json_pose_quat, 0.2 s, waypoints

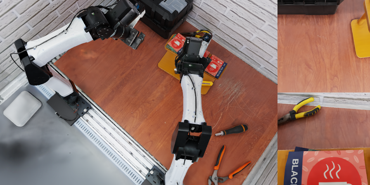R 520 -37 168, 73 4 -68, 9 -100 4, 77. L 366 214 267, 59 1 -81, 1 -100 -1, 88. Camera 32 -116 957, 22 20 -96, 66 -75 0
{"right": {"position": [0.520, -0.037, 0.168], "rotation": [0.002, -0.915, -0.048, -0.402], "gripper": 0.077}, "left": {"position": [0.366, 0.214, 0.267], "rotation": [0.006, -0.951, -0.004, -0.308], "gripper": 0.088}}

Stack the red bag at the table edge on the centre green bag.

{"right": {"position": [0.522, -0.029, 0.171], "rotation": [0.020, -0.910, -0.059, -0.410], "gripper": 0.072}, "left": {"gripper": 0.089}}
